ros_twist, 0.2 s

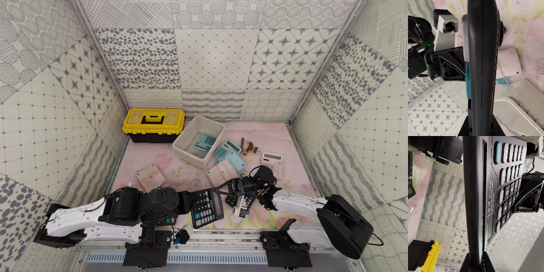R 139 -1 231, -20 98 4, -34 -11 93, 10. L 86 94 286, 41 -67 -62, 13 72 -69, 17. Camera -116 55 883, 64 1 -77, 1 -100 0

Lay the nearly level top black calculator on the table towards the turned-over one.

right_twist: {linear: {x: 0.003, y: -0.007, z: 0.004}, angular: {x: 0.01, y: -0.03, z: 0.01}}
right_gripper: {position: 0.000}
left_twist: {linear: {x: 0.003, y: 0.008, z: -0.004}, angular: {x: 0.00, y: 0.00, z: 0.03}}
left_gripper: {position: 0.000}
